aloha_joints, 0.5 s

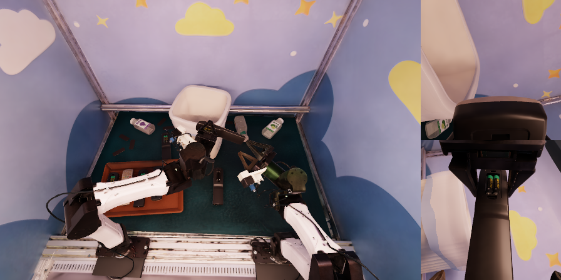R joints 7 56 22 54 -44 -71, 280 -160 321, 60 76 23, -6 -24 97, 78. L joints -58 91 69 22 -49 -75, 348 -23 353, 98 -17 1, -5 -27 96, 49. Camera -123 -55 895, 61 3 -79, 4 -100 -1
[-1.012, 1.594, 1.196, 0.389, -0.858, -1.316, 0.53, 0.116, 0.983, 0.382, 0.943, -0.768, -1.238, 0.83]

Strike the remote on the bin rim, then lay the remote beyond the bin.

[-1.010, 1.579, 1.188, 0.383, -0.850, -1.314, 0.07, 0.118, 0.984, 0.382, 0.943, -0.768, -1.239, 0.83]
